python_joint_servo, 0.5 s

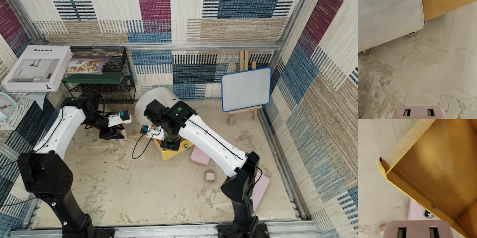R joints 49 111 124 -89 13 -28, 294 -32 245, 31 3 -95, 92 -25 29, 41. L joints -4 105 101 -74 32 76, 377 191 197, 12 -54 -83, -99 -15 -5, 41. Camera -112 -45 889, 63 -2 -78, -3 -100 0
right.servo_j([0.849, 1.936, 2.171, -1.562, 0.230, -0.496])
right.gripper.move(0.041)
left.servo_j([-0.070, 1.825, 1.761, -1.296, 0.560, 1.319])
left.gripper.move(0.041)

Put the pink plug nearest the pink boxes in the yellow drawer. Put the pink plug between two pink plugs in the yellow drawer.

right.servo_j([0.687, 2.096, 2.207, -1.316, 0.016, -1.442])
right.gripper.move(0.021)
left.servo_j([-0.062, 1.848, 1.751, -1.312, 0.591, 1.319])
left.gripper.move(0.020)
